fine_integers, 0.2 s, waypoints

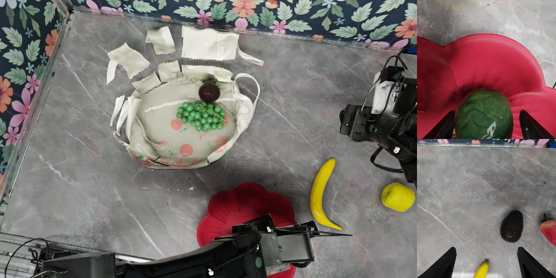R 443 -303 153, 57 0 -82, 1 -100 0, 76. L 134 -148 39, 4 -35 -93, -89 -44 13, 72. Camera 166 1 732, 28 6 -96, 16 -99 -1
44275,-30293,15280,-29993,-232,-9325,7563,13401,-14758,3859,24282,-14658,3187,7206

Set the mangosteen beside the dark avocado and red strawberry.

44266,-30295,15271,-29977,-229,-9344,7646,13361,-14881,3943,24243,-14601,3200,7216
